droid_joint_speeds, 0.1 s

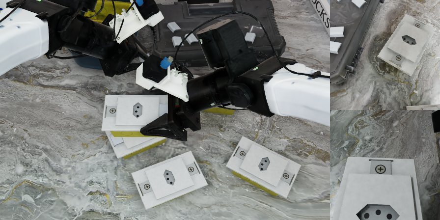R joints 36 95 59 -10 -45 -36, 269 27 147, 0 86 -51, 100 0 -1, 77. L joints -24 103 81 -31 32 33, 380 37 165, 24 -69 -68, -93 -36 4, 26. Camera -110 3 746, 54 -1 -84, -1 -100 1

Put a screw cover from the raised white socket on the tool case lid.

[0.00, 0.00, 0.00, -0.01, 0.00, 0.00, 0.60, -0.06, 0.25, 0.20, 0.17, -0.21, -0.33, 1.00]
